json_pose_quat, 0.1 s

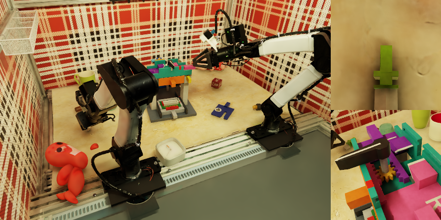R 270 -77 251, 42 85 -31, 87 -48 -12, 46. L 291 404 60, 66 26 -71, 35 -94 -2, 56. Camera -517 394 640, 75 -32 -58, -39 -92 0
{"right": {"position": [0.270, -0.077, 0.251], "rotation": [0.339, -0.713, -0.383, -0.480], "gripper": 0.046}, "left": {"position": [0.291, 0.404, 0.060], "rotation": [0.077, -0.911, -0.159, -0.373], "gripper": 0.056}}

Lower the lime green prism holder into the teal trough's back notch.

{"right": {"rotation": [0.339, -0.713, -0.383, -0.479]}, "left": {"position": [0.291, 0.403, 0.054], "rotation": [0.072, -0.911, -0.159, -0.374], "gripper": 0.057}}
